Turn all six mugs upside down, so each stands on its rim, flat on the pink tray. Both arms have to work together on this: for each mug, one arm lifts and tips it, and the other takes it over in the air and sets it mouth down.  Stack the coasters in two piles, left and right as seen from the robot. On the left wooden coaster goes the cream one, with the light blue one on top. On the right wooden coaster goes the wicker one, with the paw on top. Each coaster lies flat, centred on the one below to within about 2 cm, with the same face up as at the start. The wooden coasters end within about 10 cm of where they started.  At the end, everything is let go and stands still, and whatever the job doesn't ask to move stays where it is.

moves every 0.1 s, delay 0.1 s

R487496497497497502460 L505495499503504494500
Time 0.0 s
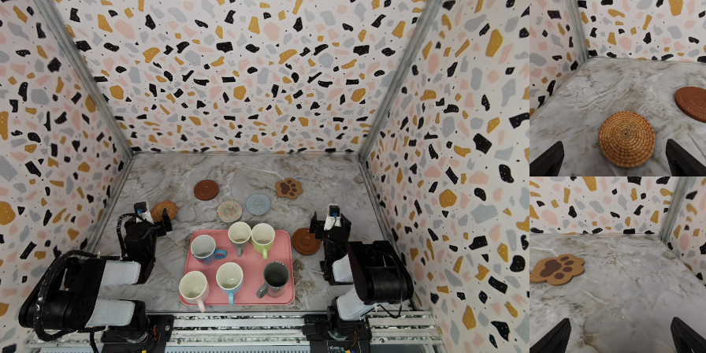C549 R564696374513521597599494488092 L399694372476526594597503524092

R473492494493494503460 L510489499506507487500
R462486492491491505460 L514484498509511483500
R460486492489491505478 L515479498511512480500
R473498494488495504487 L514484499508511484500
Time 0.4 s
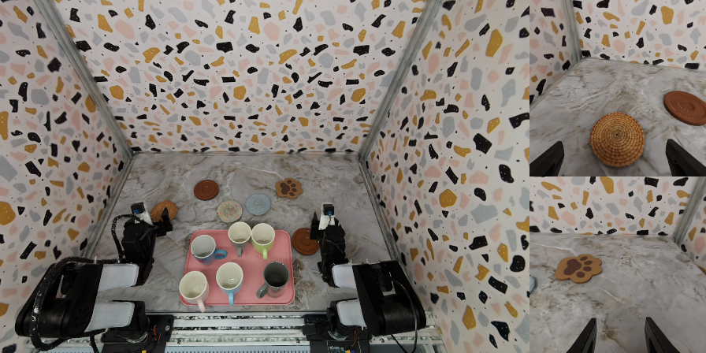C549 R553690372502524597600496499033 L402691372485523596598490518092

R473505491484496503500 L515485500507511485500
R471505489483496503500 L515485500507512485500
R466495489486495503500 L514485499507511485500
R465489489487495503500 L514484498507512485500
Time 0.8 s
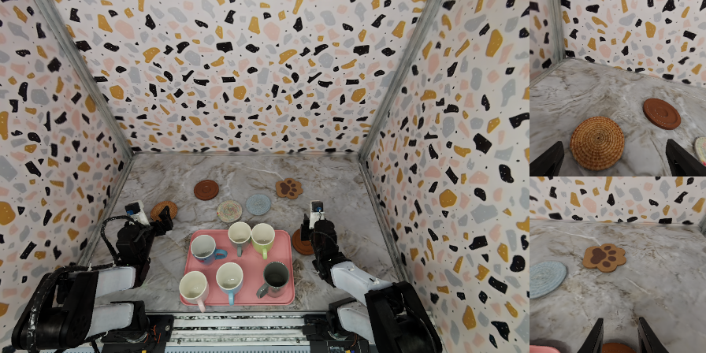C549 R543691370493536593600499508032 L405689372495520598597477510092

R466492487486495502500 L515481498508512485500
R464493486485495502500 L515478498508512485500
R475494489488497502500 L513480499508510488500
R475493489488498501500 L513479498508510489500
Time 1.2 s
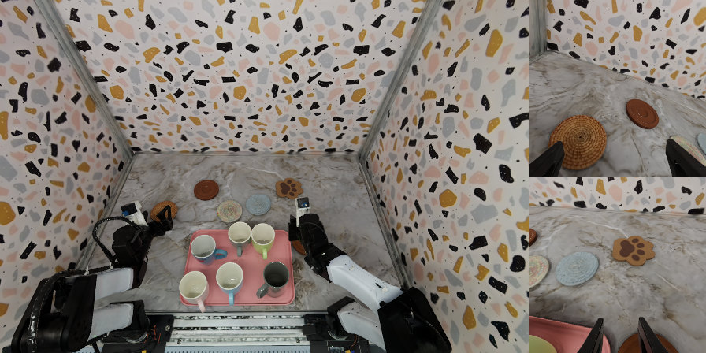C549 R528687366482548586598503519032 L409686371508517598592461499092

R472493489488498500500 L512479498508511489500
R463491488487496500500 L513477498508512488500
R472492491490497500500 L511477498508510490500
R475495490489498499500 L513475498508511490500
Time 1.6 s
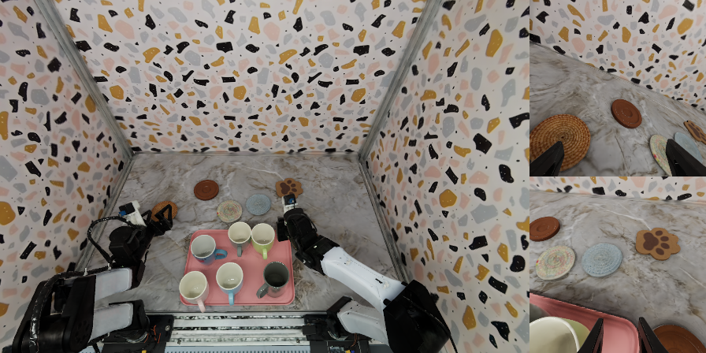C549 R518685363477556580597505525032 L411685370516514598588453493092

R472496489488497497500 L513473498509511489500
R463493488488496497500 L513471498509512488500
R471492490491497498500 L511473499509510491500
R474494489491498498500 L511473499508511491500
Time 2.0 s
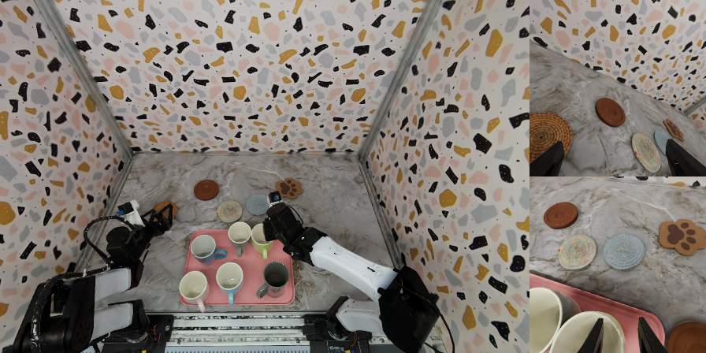C549 R506684360472565571595506531032 L414682370526510596581443485092

R472496488489498496500 L512472499508512491500
R464494488488496496500 L513470499508513489500
R471494490491497497500 L511471500508512492500
R473496488491497496500 L511470501508512492500
